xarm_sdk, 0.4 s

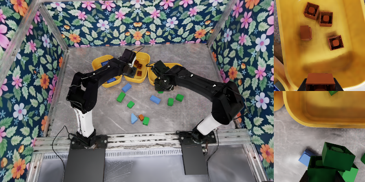R 281 -118 115, 29 4 -96, -2 -100 -5, 31. L 416 64 104, 46 -19 -87, -42 -91 -3, 31. Camera -156 36 896, 48 -1 -88, -4 -100 -1
right.set_servo_cartesian([281.0, -118.4, 114.5, -176.9, -16.6, -1.8])
right.set_gripper_position(284)
left.set_servo_cartesian([415.8, 64.1, 103.5, -178.2, -30.1, -25.7])
left.set_gripper_position(283)

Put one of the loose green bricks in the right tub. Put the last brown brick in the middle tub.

right.set_servo_cartesian([319.2, -131.6, 121.8, -174.9, -17.8, 1.0])
right.set_gripper_position(0)
left.set_servo_cartesian([467.5, 32.9, 108.3, -175.6, -33.9, -31.8])
left.set_gripper_position(0)
